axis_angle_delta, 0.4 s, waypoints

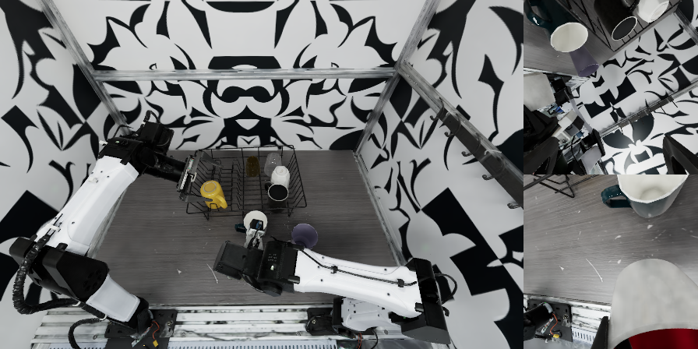R 124 -6 183, 35 31 -89, -5 -94 -34, 8. L 310 76 314, 0 -87 -50, 81 -29 51, 95. Camera -52 -56 802, 62 -1 -78, -1 -100 1

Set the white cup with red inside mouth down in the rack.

right position: 5.3 0.7 6.6; rotation: 0.25 -0.70 0.66 41.7; gripper: 0.0
left position: -0.3 -0.2 0.3; rotation: -0.08 -0.99 0.10 1.5; gripper: 9.5
